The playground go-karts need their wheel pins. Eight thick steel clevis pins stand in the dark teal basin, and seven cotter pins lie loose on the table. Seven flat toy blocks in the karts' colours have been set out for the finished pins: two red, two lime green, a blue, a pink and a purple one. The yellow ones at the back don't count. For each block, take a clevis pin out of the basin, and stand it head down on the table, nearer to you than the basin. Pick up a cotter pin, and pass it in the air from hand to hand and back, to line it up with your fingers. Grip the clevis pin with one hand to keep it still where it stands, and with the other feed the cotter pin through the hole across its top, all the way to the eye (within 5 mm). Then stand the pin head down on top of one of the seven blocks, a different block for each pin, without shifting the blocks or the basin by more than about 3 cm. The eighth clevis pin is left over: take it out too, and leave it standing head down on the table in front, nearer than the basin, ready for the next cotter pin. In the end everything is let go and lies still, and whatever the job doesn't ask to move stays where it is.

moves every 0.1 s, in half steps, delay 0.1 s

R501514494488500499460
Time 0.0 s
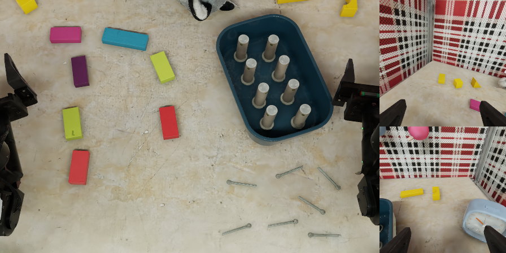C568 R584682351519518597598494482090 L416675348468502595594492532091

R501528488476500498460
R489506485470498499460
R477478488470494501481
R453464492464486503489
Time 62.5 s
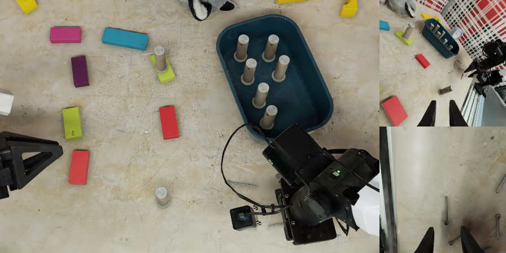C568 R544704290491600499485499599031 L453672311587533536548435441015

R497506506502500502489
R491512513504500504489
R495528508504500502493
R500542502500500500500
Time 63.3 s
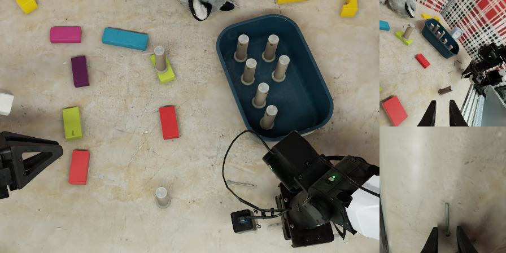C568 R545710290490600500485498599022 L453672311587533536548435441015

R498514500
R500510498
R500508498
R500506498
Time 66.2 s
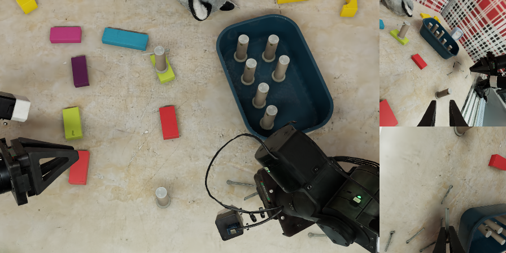C568 R529687300470590532461458582003 L461673309586533538550436442015

R391430569565472535498 L617496488507480491500
R393434567559478533498 L627488485509484485500
R398444551546484526498 L611490503505482488500
R402454532536488523498 L592500520499480492500
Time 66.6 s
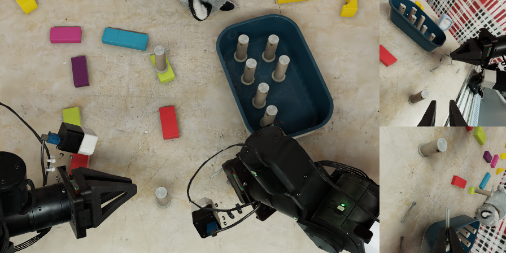C568 R516683309454576547456435562003 L483677296590532529543437435015

R418456509528490520498 L554500548500474496500
R434454500522494518498 L533492555504476496500
R454450502517498517498 L516472553509478491500
R469454509513502515498 L512456543515482489500
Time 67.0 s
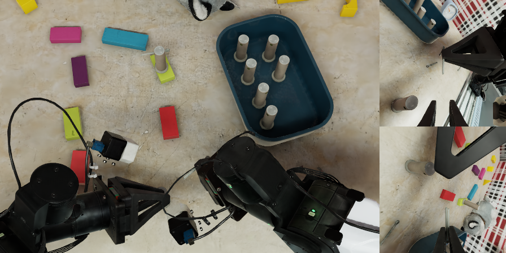C568 R506683308449570549454429553003 L492684296588539528548434442015

R477456512509504515498 L507458536515486489500
R479456512509504515498 L506464530511488491500
R477456510509502515498 L506468526509490493500
R477456510509502515498 L504472524509490493500
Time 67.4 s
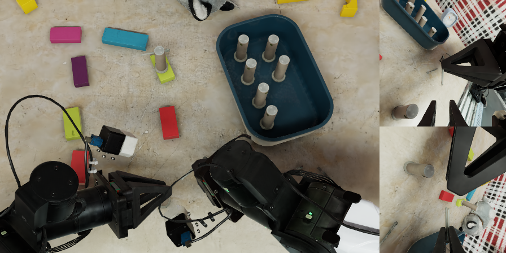C568 R505683308449569550454428552003 L493682298588536532548434442015

R481460510507502515498 L504476520508492495500
R487470507505502512498 L503486514506496496500
R494482502503502508498 L502494506
R498488500
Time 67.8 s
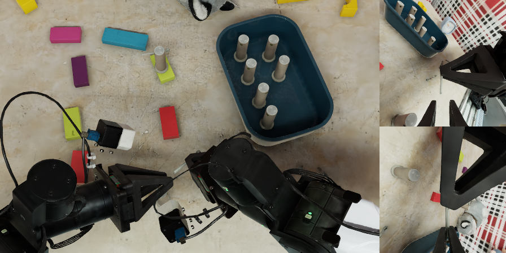C568 R503679310446565553458424550003 L494679301587533536549435441015

R500492498
R502496500
R502500500
hold
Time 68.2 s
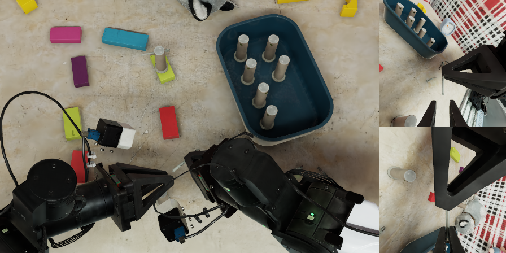C568 R502677310445564554460423550003 L494679301587532537548435441015

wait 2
L504496506
L509492511502498500500
L520492518
L528496522500500500500
L526498520
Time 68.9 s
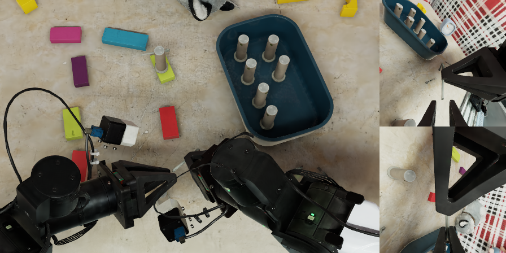C568 R502677310444564554460423550003 L495679303587533536549435441015

L519496516
L511492509
L508492505
L506492503
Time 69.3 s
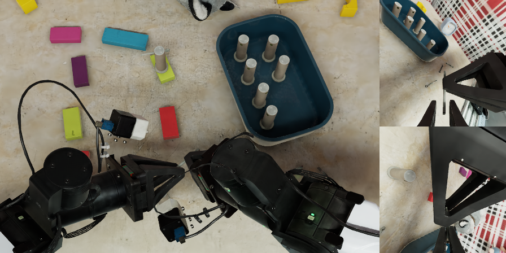C568 R502677310444564554460423550003 L498679305587533536549435441015

L504494504
L502496504
L502496502
L502498502
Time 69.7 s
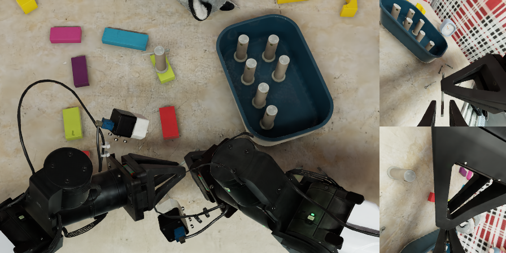C568 R502677310444564554460423550003 L498679305587532536548435441015

hold
L500500500500500502485
L500500500500500502485
hold
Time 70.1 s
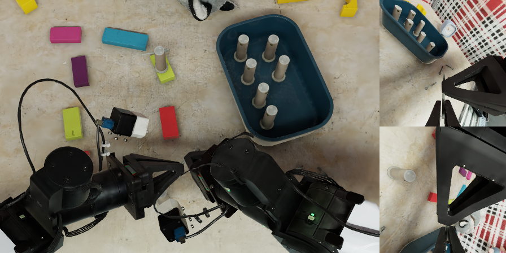C568 R502677310444563554460423549003 L498679305587532537549436441004

hold
hold
hold
R500504498
hold
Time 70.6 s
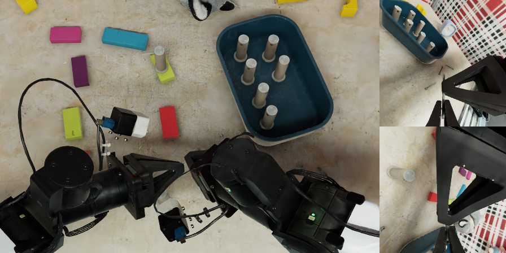C568 R502677310445563554460423549003 L498678305587532537549436441003

hold
hold
hold
hold
